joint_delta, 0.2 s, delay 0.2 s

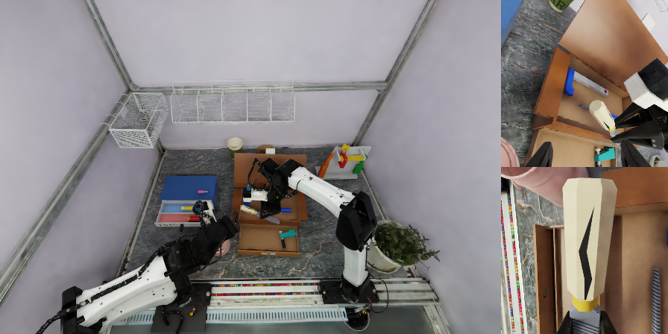R joints 40 113 100 -73 -28 -42, 250 5 143, -25 40 -88, 95 -8 -31, 20. L joints -58 41 33 -24 -33 -66, 208 129 202, 82 -34 -46, 6 -75 66, 54. Camera -115 52 888, 63 0 -77, -1 -100 -1

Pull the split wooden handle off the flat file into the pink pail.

R496472497510465508480 L421574505625399354501
